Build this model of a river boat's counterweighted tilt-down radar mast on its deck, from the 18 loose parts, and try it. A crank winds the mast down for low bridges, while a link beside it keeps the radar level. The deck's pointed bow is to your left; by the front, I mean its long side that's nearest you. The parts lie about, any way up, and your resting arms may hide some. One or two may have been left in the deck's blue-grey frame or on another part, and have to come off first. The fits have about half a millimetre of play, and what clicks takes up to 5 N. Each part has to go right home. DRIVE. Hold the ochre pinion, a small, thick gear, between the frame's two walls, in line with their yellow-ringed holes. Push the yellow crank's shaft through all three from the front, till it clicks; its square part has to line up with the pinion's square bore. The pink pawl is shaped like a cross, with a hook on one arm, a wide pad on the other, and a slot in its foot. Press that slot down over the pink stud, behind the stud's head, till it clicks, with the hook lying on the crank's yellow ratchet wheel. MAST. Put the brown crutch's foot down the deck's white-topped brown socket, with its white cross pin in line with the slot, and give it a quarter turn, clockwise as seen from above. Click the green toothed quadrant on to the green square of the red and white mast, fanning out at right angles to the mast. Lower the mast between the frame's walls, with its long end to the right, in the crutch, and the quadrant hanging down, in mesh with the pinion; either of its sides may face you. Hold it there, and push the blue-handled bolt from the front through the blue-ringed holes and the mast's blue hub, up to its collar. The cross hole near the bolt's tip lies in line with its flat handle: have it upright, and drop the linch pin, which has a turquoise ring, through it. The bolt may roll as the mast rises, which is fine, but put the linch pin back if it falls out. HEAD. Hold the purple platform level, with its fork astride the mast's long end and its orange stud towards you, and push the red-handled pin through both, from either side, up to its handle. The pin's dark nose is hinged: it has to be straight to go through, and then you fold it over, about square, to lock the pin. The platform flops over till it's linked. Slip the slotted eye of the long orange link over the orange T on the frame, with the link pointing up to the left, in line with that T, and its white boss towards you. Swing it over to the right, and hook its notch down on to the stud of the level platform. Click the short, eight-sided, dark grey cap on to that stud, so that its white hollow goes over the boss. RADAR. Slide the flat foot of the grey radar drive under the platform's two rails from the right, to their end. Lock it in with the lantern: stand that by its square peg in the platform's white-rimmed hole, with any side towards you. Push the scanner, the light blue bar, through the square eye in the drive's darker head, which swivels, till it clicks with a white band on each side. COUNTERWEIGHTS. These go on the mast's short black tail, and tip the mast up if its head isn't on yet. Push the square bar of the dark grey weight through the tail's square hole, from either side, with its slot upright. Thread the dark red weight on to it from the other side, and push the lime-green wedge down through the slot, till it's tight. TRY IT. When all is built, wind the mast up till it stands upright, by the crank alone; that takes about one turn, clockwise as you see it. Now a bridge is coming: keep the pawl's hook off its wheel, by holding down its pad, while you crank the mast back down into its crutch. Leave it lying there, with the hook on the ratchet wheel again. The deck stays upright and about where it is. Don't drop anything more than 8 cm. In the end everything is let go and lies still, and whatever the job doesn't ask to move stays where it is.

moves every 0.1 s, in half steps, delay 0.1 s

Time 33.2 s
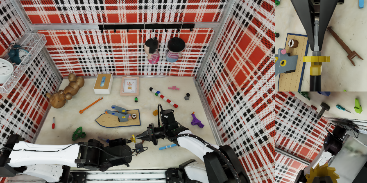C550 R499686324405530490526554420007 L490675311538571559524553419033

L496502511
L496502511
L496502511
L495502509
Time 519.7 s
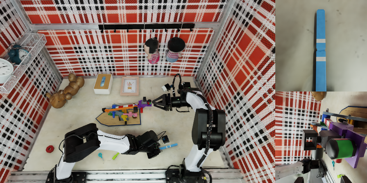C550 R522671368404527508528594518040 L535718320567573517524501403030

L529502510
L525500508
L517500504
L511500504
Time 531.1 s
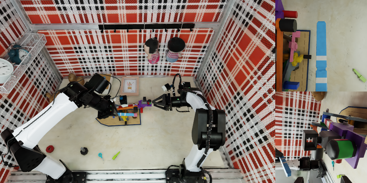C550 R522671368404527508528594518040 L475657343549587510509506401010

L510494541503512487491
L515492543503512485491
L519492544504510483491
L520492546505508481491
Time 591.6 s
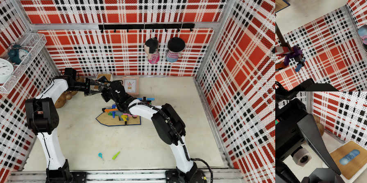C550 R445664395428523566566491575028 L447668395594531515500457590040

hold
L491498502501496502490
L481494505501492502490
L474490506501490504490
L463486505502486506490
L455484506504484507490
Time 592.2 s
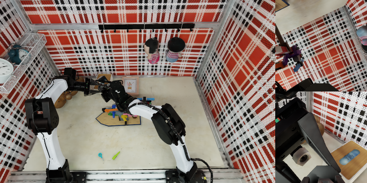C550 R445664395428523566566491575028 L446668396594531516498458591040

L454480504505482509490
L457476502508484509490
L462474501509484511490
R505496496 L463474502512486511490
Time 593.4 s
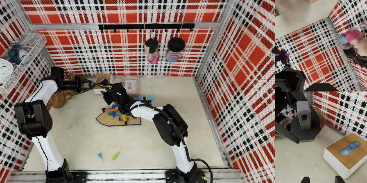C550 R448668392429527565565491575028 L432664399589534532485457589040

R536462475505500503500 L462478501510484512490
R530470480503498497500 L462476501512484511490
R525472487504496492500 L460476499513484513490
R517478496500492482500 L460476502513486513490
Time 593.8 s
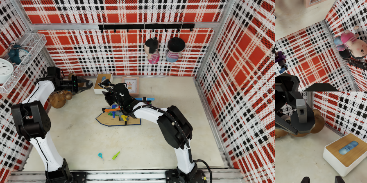C550 R451665389429526565565490575028 L428663399586535536481456588040

R515486506498488473500 L460478502512486514490
R515486508496486470500 L460478502510484512490
R515498508493484464500 L462476501512484514490
R518528500487480459500 L462472501513484513490
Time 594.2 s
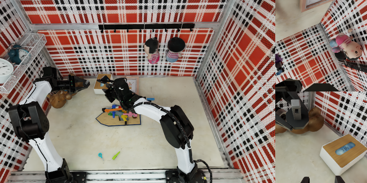C550 R452659392429533562560483578028 L423662400584536541477455586040

R520550493484478456500 L462474501513484513490
R527566488480478454500 L462476501513484513490
R530568483479476455500 L459478500512484514490
R530560480478476458500 L460478499512484514490
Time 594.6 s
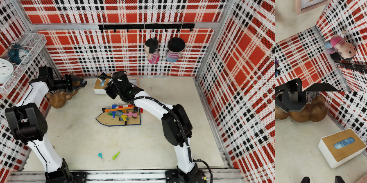C550 R453661393430546555551477583028 L419660400581536545474453584040

R532554476479476463500 L460476499512484514490
R535552473479476465500 L460474499512484514490
R535552471479476468500 L459474498512484514490
R534550469479476471500 L459476498512484514490
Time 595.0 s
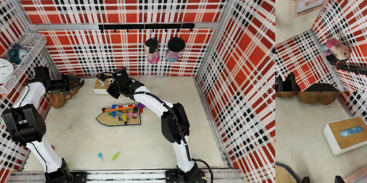C550 R456666392434560545539476589028 L415659400578537550471451582040

R533546468478478474500 L459476498513484515490
R534542466478478477500 L459476498513484515490
R533540465479480478500 L459476498513482515490
R534538466479480481500 L459476498512482514490
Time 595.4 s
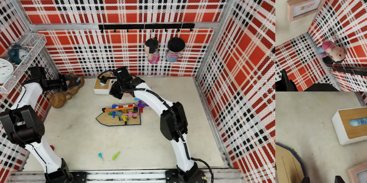C550 R460669390437569535528478593028 L411658400575538554468450580040

R532536466480480483500 L459476498512482514490
R532534466480480483500 L459474498513482515490
R532534466479482484500 L459474495513482515490
R532532463480482485500 L459474495513482515490
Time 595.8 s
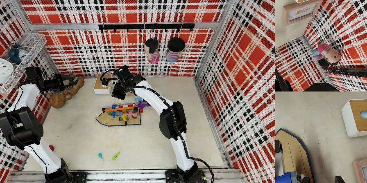C550 R463673387440576526518482597028 L406656399571539559464448578040

R532532463479482487500 L459472495511482517490
R531532462479482487500 L459474495511482517490
R529530466478482489500 L458474493510482515490
R526528465480486491500 L458474493510480515490
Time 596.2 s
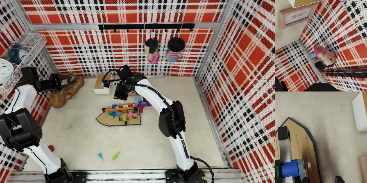C550 R466675385443580517511487598028 L402654399567540563462446575040

R523526468481488493500 L457474492511480517490
R518520472485490494500 L452472493511480517490
R512514477486492496500 L448468494513478518490
R510512481489494496500 L443466490513476518490
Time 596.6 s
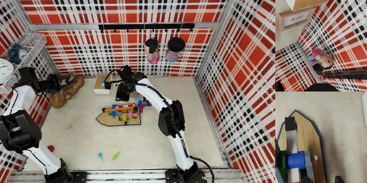C550 R468677383444582512507490599028 L401654398565541564460447574040

R510510484490496498500 L437462487514474520490
R512512483490498498500 L433458485514472520490
R510510484490498498500 L429458483514472520490
R508510488492498499500 L426458483514470520490
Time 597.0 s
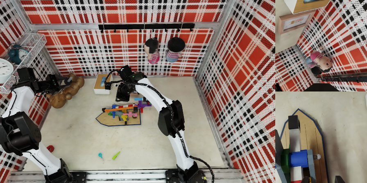C550 R468677382444582510506492599028 L400654396561543566458447574040

R505508491494498499500 L422456481515468521490
R503506495 L418454480515466521490
R502504496 L414452481515466521490
L412452482514466523490
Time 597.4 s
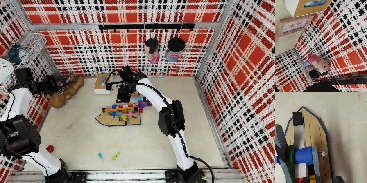C550 R469679380445583507505495600028 L398653394556546569455447572040

R498496501 L411452480514464523490
R498494501 L411450475513464525490
R498494501 L413448468513462525490
R498494501 L417450465512462524490
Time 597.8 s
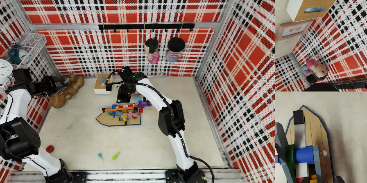C550 R470679380445583507505495600028 L396652392552549570453448571040

R498494501 L418452467510462525490
R498494501 L420454470510464525490
R498494501 L423458473510464525490
R498494501 L433466472508468525490
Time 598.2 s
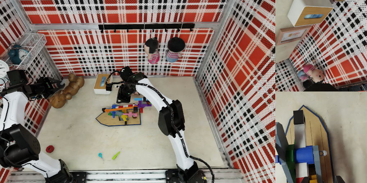C550 R470679380445583507505495600028 L393650386544553573449448568040

R498494501 L443470472505470522490
R498494501 L454478473502474522490
R500494500 L462484469499474521490
R500496500 L468486467499476521490
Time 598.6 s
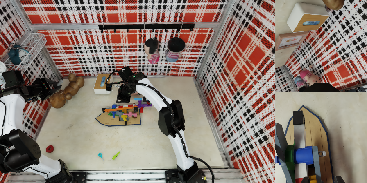C550 R469679380445583507505495600028 L391649382535557574446448566040

R501496502 L472486466497478521490
R500496500 L478490467497480521490
R500496500 L482498466494480518490
R500496500 L488504463491484518490
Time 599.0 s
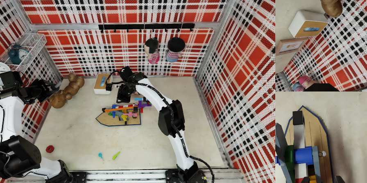C550 R469679381445583507505495600028 L390647378529560575444447564040

R500496500 L493508464491486518490
R500496500 L496510464490490519490
R500496500 L502512465488492517490
R501496502 L502512465488492517490
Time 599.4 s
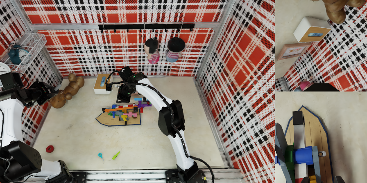C550 R469679381445583507505495600028 L391649373524566571444450565040

R501496502 L501512463488494520490
R500496500 L501512463488494520490
R500496500 L502514462489494522490
L495510473493494519490
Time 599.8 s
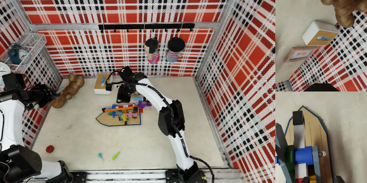C550 R469679381445583507505495600028 L394650369523571567445453569040

L489506481497496518490
L483504488500494516490
L482502491503496516490
L482500494503496516490
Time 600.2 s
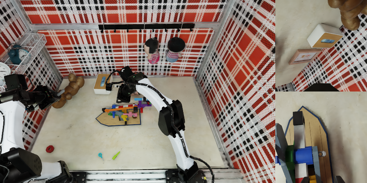C550 R469679381445583507505495600028 L395651367522573565445454570040

L482500494503496516490
L485496497504496515490
L487496500503498510490
L491496502504498507490
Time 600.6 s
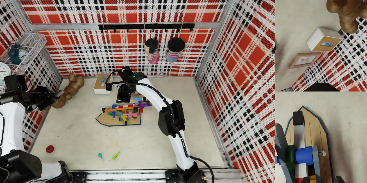C550 R469679381445583507505495600028 L394651366518574565446452569040

L494498505
L498498504
hold
hold
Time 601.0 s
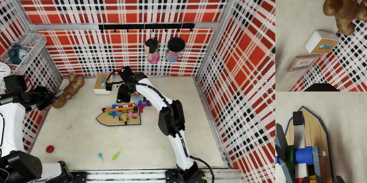C550 R469679381445583507505495600028 L392651366515574566447449568040

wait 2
L509504492496502501490
L516508484491506502490
L521514478488508505490
L521518469484510506490
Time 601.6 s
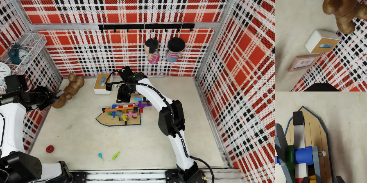C550 R469679381445583507505495600028 L394651366515574566449449569040

L522520466482510507490
L522522464482510507490
L522522464481512508490
L522522464482512510490
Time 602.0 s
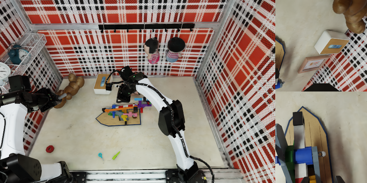C550 R469679381444583507505494600028 L397653363516578561455451575040

L526526468481518508490
L525526471482520510490
L528528474482526510490
L528528477482528510490
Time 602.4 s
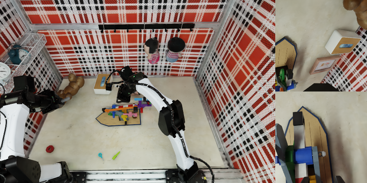C550 R469679381444583507505495600028 L401655360517582555464453581040

L529530481481530508490
L527530485481532508490
L526528494484532508490
L526522500488534507490
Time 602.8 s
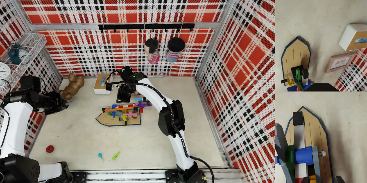C550 R469679381445583507505495600028 L406659358521585547479457588040

L525518505491534505490
L525516508493536504490
L527516511493536501490
L532516510493538501490
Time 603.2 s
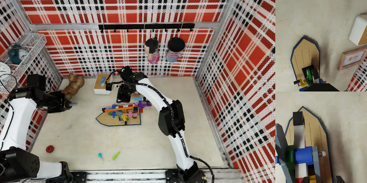C550 R469679381445583507505495600028 L409661360525587542496458591040

L533514512496536498490
L531514513497534497490
L528514515499532496490
L528512518499532496490
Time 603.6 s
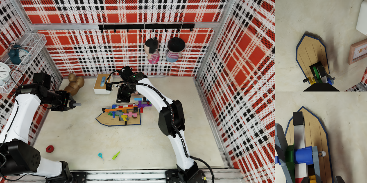C550 R469679381445583507505495600028 L414664363531588536513458590040

L529512523501532494490
L530510524503532495490
L529510523503532495490
L529510523503532495490
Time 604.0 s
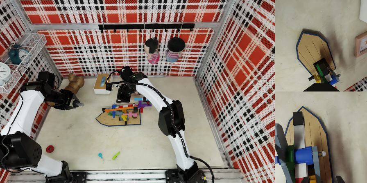C550 R469679381445583507505495600028 L417667366537587533526457586040

L529510525504530492490
L529512525504530492490
L528512524504528492490
L529510523505528491490
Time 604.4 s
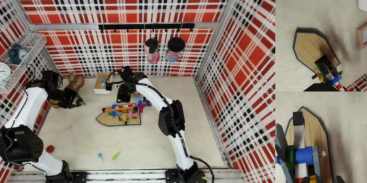C550 R469679381445583507505495600028 L420669370542586530537454581040

L529510523505528491490
L529510523505528491490
L530512524505526491490
L529512523505526491490
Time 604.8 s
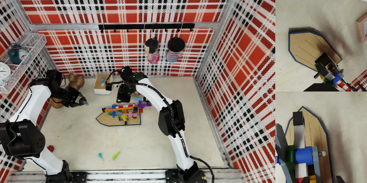C550 R469679381445583507505495600028 L423671374547584528546450574040

L529512523507526489490
L529512523507526489490
L529512523507526489490
L529512523505526488490
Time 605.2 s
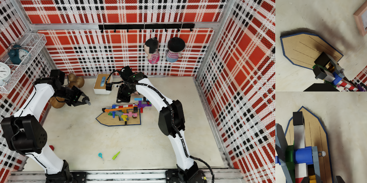C550 R469679381445583507505495600028 L426673376551582526552447567040

L531510521505526488490
L529512520505524488490
L530512517505522488490
L528512515505522488490
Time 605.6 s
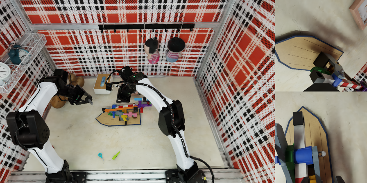C550 R469679381445583507505495600028 L429676380556579524558442557040

L528512515505522488490
L528512518505522488490
L530512517505522488490
L530512517504520486490
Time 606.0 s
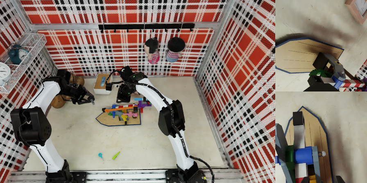C550 R469679381445583507505495600028 L431678382559578522561439550040

L528512515504520486490
L528512515506520485490
L528512515506522485490
L530512514506522485490
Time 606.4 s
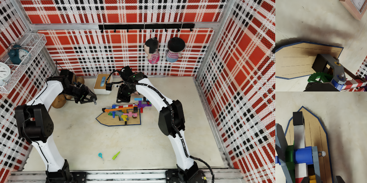C550 R469679381445583507505495600028 L434681385564575520564435541040

L530512514506520485490
L530514511506520485490
L530514509506520485490
L530514511506520485490
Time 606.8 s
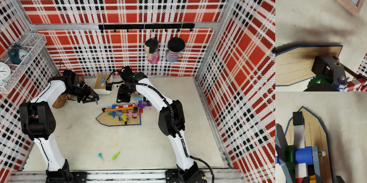C550 R469679381445583507505495600028 L437683387567572518565432533040

L530514511506520485490
L530514511506520485490
L532514510504520483490
L532514510504520483490
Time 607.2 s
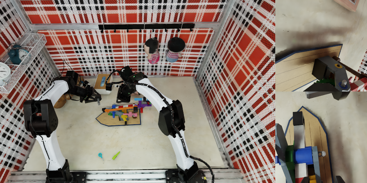C550 R469679381445583507505495600028 L439686390570570516566428524040

L530514509504520483490
L532514507504520483490
L532514504504518483490
L532516504503518482490
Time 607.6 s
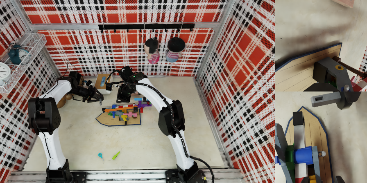C550 R469679381445583507505495600028 L442689392573567513565426515040

L533516502503518482490
L531516503503518482490
L531514500503518482490
L530510499503516482490
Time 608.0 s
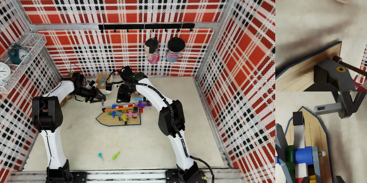C550 R469679381445583507505495600028 L445692393576564510563423507040

L525506490500512484490
L520502481498508486490
L515502474494506487490
L513502471491504489490
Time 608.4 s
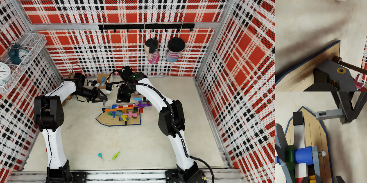C550 R469679381445583507505495600028 L447694392578562508562421501040

L512490477494504489490
L512482483495504488490
L511480485495504488490
L511478485495502488490
